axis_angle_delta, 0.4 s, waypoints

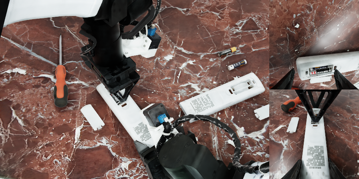R 168 20 19, 58 60 -55, 71 -70 -2, 49. L 266 117 35, -14 -8 -99, -69 -71 15, 72. Camera -107 -4 700, 49 10 -87, 19 -98 0

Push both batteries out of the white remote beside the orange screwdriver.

right position: 0.0 0.0 0.0; gripper: 0.7
left position: -0.5 -0.2 -0.6; rotation: -0.41 -0.13 0.90 0.3; gripper: 7.3
